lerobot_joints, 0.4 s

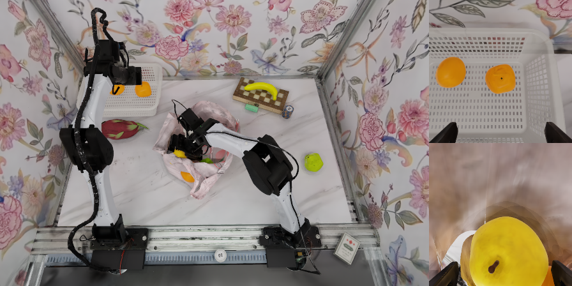R joints 45 125 94 -34 -27 55, 306 106 65, -5 58 -81, -9 -81 -57, 87. L joints 0 131 131 -51 0 -1, 586 302 198, 62 1 -78, 1 -100 0, 85. Camera -89 -37 931, 46 0 -89, -1 -100 -1
{"right_j1.pos": 44.6, "right_j2.pos": 125.1, "right_j3.pos": 94.5, "right_j4.pos": -34.3, "right_j5.pos": -26.6, "right_j6.pos": 55.0, "right_grip.pos": 92, "left_j1.pos": -0.5, "left_j2.pos": 131.0, "left_j3.pos": 130.8, "left_j4.pos": -51.2, "left_j5.pos": -0.3, "left_j6.pos": -0.7, "left_grip.pos": 89}

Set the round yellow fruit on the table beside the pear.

{"right_j1.pos": 45.6, "right_j2.pos": 128.7, "right_j3.pos": 95.2, "right_j4.pos": -32.4, "right_j5.pos": -27.9, "right_j6.pos": 56.1, "right_grip.pos": 93, "left_j1.pos": -0.5, "left_j2.pos": 131.6, "left_j3.pos": 131.1, "left_j4.pos": -51.3, "left_j5.pos": -0.3, "left_j6.pos": -0.7, "left_grip.pos": 90}
